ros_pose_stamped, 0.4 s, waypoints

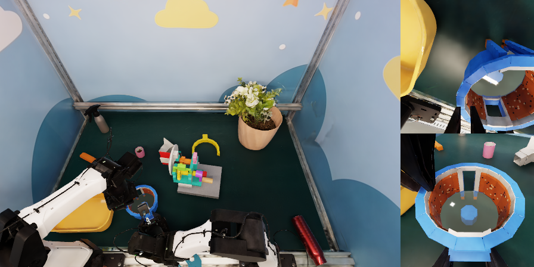R 151 132 58, 75 43 -50, 50 -87 0, 38. L 183 209 108, -3 3 -100, 50 -87 -4, 13. Camera -117 -63 898, 63 0 -77, 0 -100 0
right_pose: {position: {x: 0.1514, y: 0.1317, z: 0.0581}, orientation: {x: -0.837, y: -0.223, z: -0.484, w: 0.127}}
right_gripper: {position: 0.0380}
left_pose: {position: {x: 0.1827, y: 0.2091, z: 0.1076}, orientation: {x: -0.966, y: -0.257, z: 0.011, w: 0.016}}
left_gripper: {position: 0.0129}

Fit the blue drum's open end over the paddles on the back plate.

right_pose: {position: {x: 0.1514, y: 0.1318, z: 0.0581}, orientation: {x: -0.836, y: -0.224, z: -0.484, w: 0.127}}
right_gripper: {position: 0.0000}
left_pose: {position: {x: 0.1848, y: 0.2076, z: 0.1333}, orientation: {x: -0.966, y: -0.257, z: 0.007, w: 0.012}}
